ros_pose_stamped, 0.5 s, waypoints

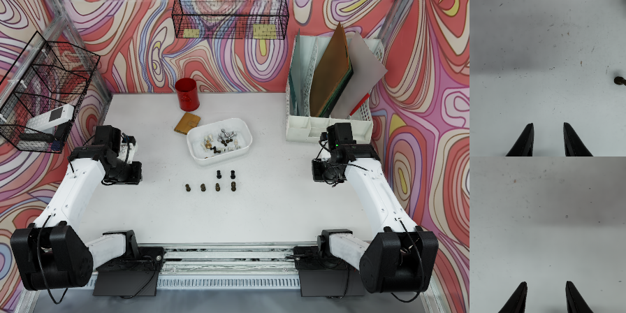R 228 -299 136, 33 0 -94, 0 -100 0, 37. L 227 301 127, 30 -7 -95, -5 -100 5, 31. Camera -196 -28 879, 56 1 -83, 0 -100 -1
right_pose: {position: {x: 0.2276, y: -0.2991, z: 0.1362}, orientation: {x: -0.985, y: 0.001, z: -0.170, w: 0.000}}
right_gripper: {position: 0.0368}
left_pose: {position: {x: 0.2266, y: 0.3014, z: 0.1265}, orientation: {x: 0.988, y: -0.020, z: 0.151, w: 0.031}}
left_gripper: {position: 0.0312}

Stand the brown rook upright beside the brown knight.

right_pose: {position: {x: 0.2275, y: -0.2991, z: 0.1360}, orientation: {x: -0.985, y: 0.001, z: -0.170, w: 0.000}}
right_gripper: {position: 0.0374}
left_pose: {position: {x: 0.2333, y: 0.3111, z: 0.1366}, orientation: {x: 0.985, y: -0.004, z: 0.170, w: 0.003}}
left_gripper: {position: 0.0323}
